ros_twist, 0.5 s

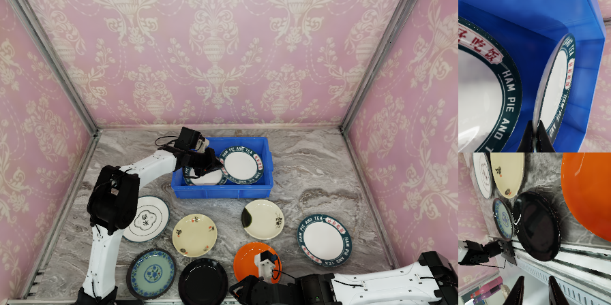R 39 -64 97, 26 69 -68, -24 -63 -73, 26. L 475 -13 80, 26 -71 -65, 8 -66 75, 5. Camera -118 -49 887, 63 0 -78, 0 -100 -1

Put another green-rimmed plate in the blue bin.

right_twist: {linear: {x: -0.004, y: 0.037, z: -0.092}, angular: {x: 0.11, y: 0.00, z: -0.12}}
right_gripper: {position: 0.027}
left_twist: {linear: {x: -0.001, y: 0.000, z: 0.010}, angular: {x: -0.01, y: 0.00, z: 0.00}}
left_gripper: {position: 0.022}
